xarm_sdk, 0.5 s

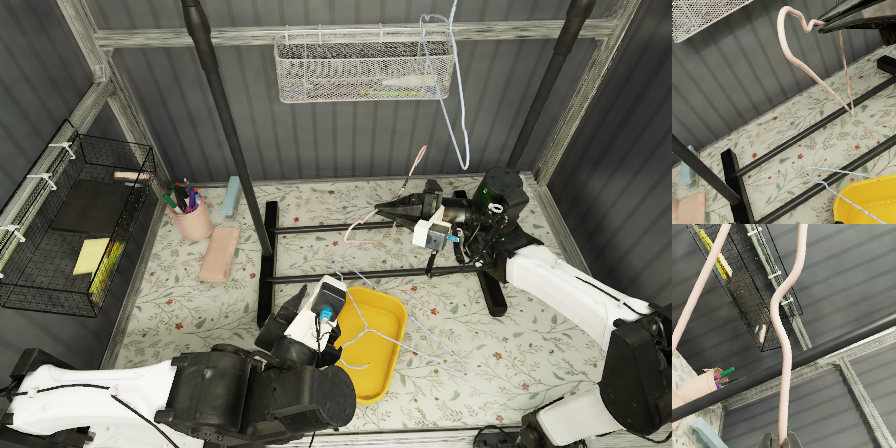R 314 -29 365, 8 99 8, 45 -11 89, 3. L 148 86 361, 94 -26 -23, -33 -86 -38, 37. Camera -133 51 871, 64 0 -77, -3 -100 -3
right.set_servo_cartesian([313.8, -29.0, 365.2, 85.0, -26.8, 177.5])
right.set_gripper_position(32)
left.set_servo_cartesian([148.2, 85.7, 361.1, -120.8, -63.6, -77.4])
left.set_gripper_position(339)

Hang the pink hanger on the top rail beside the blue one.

right.set_servo_cartesian([326.2, 2.7, 352.8, 84.0, -7.3, 185.4])
right.set_gripper_position(0)
left.set_servo_cartesian([148.3, 85.9, 361.2, -121.0, -63.8, -77.2])
left.set_gripper_position(332)
